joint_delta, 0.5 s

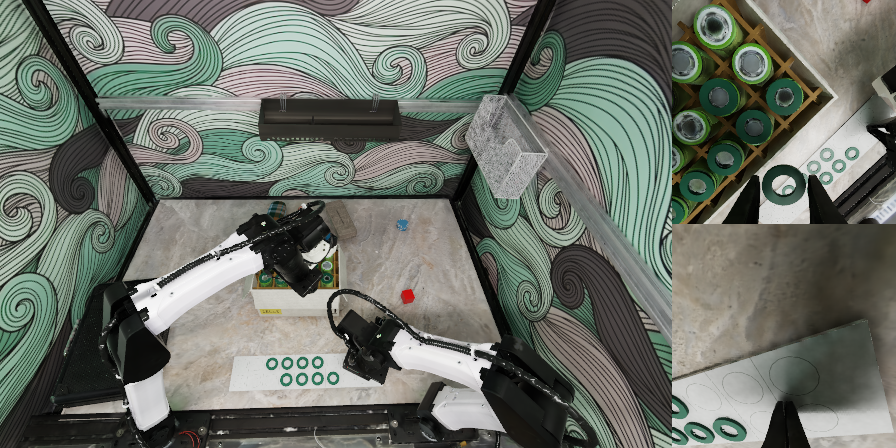R joints 50 73 30 -37 -3 75, 122 -143 16, 7 17 -98, -41 -89 -18, 0. L joints -50 109 106 -72 1 -5, 265 -19 196, 16 -22 -96, -72 -70 4, 30. Camera -117 -58 865, 65 -4 -76, -3 -100 2

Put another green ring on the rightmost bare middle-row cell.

R499513489481504498500 L526703784428490537498
